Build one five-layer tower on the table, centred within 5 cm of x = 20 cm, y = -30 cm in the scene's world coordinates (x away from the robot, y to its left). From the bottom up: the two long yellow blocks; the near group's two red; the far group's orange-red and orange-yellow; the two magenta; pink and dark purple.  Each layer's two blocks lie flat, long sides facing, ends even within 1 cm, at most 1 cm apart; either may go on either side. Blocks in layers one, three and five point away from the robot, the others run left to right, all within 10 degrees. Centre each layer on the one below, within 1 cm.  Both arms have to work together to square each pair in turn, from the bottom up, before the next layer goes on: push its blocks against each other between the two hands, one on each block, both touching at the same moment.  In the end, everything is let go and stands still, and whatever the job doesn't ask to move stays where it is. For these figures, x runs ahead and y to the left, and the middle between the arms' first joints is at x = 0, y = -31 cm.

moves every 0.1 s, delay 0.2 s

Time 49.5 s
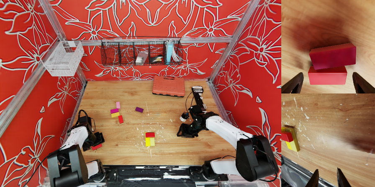C551 R558704326454589498589546501033 L426716315500600501589499546082

L501502498
hold
hold
hold
R500500502502493498500 L500501500500500500464
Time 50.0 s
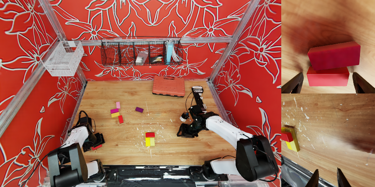C551 R558704326454589498589546501033 L427717314501600499589500546082

R500500504505486496500 L500501500500500500464
R501500507507479495500 L500501500500500500481
R501503506507475493500 L500500499500500500487
R502505505508474493500 L501494498499500499487
R502505503508473493500 L501488496498500499487
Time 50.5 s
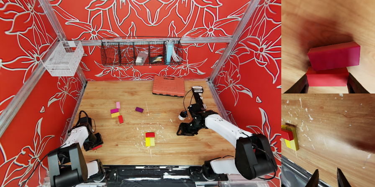C551 R558703328456590498589544514033 L427717314501600499589500546060

R503504504509473494500 L501479498
R503504505509472494500 L499470501500500500490
R502504505509472495500 L506464504502502501490
R502505504509472495500 L514464502502503501490
R502505504509472496500 L527472499500505500490
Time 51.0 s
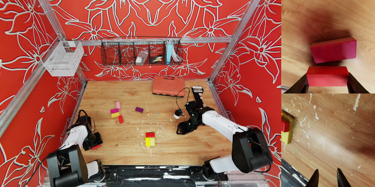C551 R558704331462593497582535546033 L427713314501600498589500546060

R502504505510472497500 L536480498499505500490
R501504506510472498500 L540486498498504499490
R501504507510472499500 L541488499499502500490
R500504508511472500500 L540488502501501500490
R500504509511472501500 L541489504502501500490
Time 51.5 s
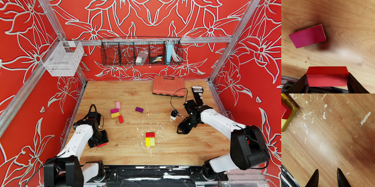C551 R559704333466594498563525573033 L439706315500600498594500535060

R500503510511472502500 L541491505501500500490
R500503511511472503500 L541492505501500499490
R500503511511472505500 L542492505501500499490
R498503510510472506500 L543492507502500499490
R497502509509472508500 L544492508502501499490
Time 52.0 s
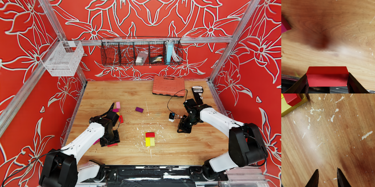C551 R559705335465594499535514592033 L456705314499600497597501526060

R496502509509472509500 L544492509502501499490
R496501509508472510500 L544492508503501498490
R495501508508472510500 L545492508503502498490
R495501504505480508500 L545492507503503498490
R496501498502487506500 L546493507502503499490
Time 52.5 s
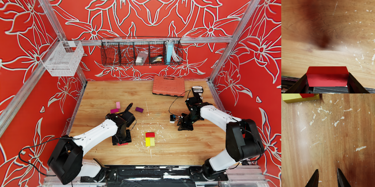C551 R559705340459591498503504600033 L473704316499600497598502519060

R497501495499493505500 L546493507502503499490
R497502495497496504500 L546493507502504499490
R498502496496498503500 L545493506502504498490
R498503495496499502500 L544493506501504499490
R499502496496500502500 L544495505501504499490
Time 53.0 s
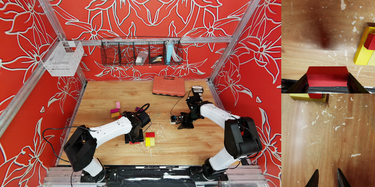C551 R558705341455589497489498599033 L490704317499600498599502511060

R499501496 L543497504501505500490
R500501497 L528497501500503500490
L523501501500503501490
L520504501500503501490
L523506502500503501490
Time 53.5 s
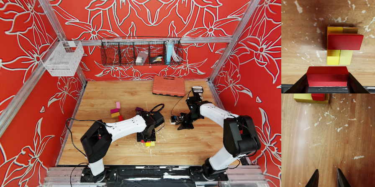C551 R558706340453588494488501599033 L507704319500600499600500504060

L517503501
L511504502
L507505503
L506508503
L505510502
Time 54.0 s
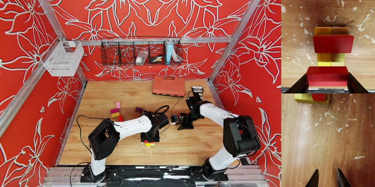C551 R558706340453588493488501599033 L512707319499600498600502502060

L503511501
L501512500
L501512500
L501511499
L501507500
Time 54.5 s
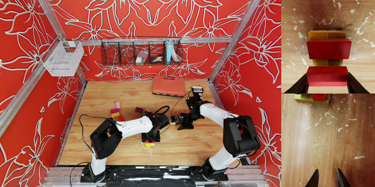C551 R558706340453588493488501599033 L513710320500600499600500502060

L500504499
L500503499
L499503499
L499503498
L499502498
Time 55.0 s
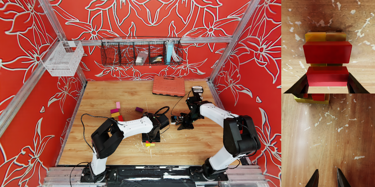C551 R558706340453588493488501599033 L513712321500600499600500502060

L499501498
hold
hold
hold
hold
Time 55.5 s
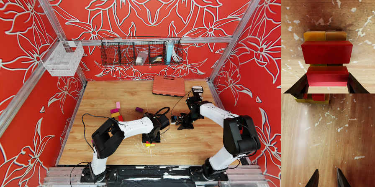C551 R558706340453588493488501599033 L514713320499600499600501502060

L499499501500500500514
L500499501500500499507
L500489501502500497500
L501480502503500495500
L501467502502500497500
L502454502501500498500
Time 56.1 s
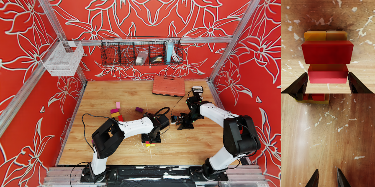C551 R558706340453588493488501599033 L513713320499600499600501502067

L502460499501508499500
L501470495501516498500
L496482490500524499500
L497486489500528499500
L498488489501530499466
